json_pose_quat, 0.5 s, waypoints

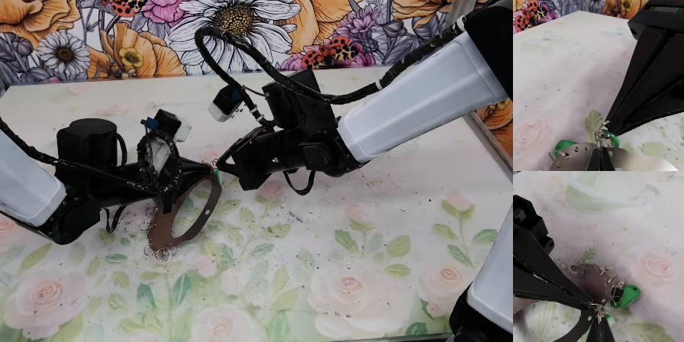R 314 -3 82, 39 74 -55, 82 -55 -16, 1. L 313 36 72, 47 -83 -30, -87 -50 3, 2. Camera -137 -39 512, 71 -3 -71, -6 -100 -2
{"right": {"position": [0.314, -0.003, 0.082], "rotation": [0.283, -0.793, -0.379, -0.383], "gripper": 0.001}, "left": {"position": [0.313, 0.036, 0.072], "rotation": [0.305, 0.703, -0.397, 0.506], "gripper": 0.002}}

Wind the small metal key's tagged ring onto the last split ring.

{"right": {"position": [0.318, -0.003, 0.078], "rotation": [0.263, -0.819, -0.329, -0.390], "gripper": 0.000}, "left": {"position": [0.315, 0.040, 0.068], "rotation": [0.299, 0.709, -0.390, 0.505], "gripper": 0.000}}
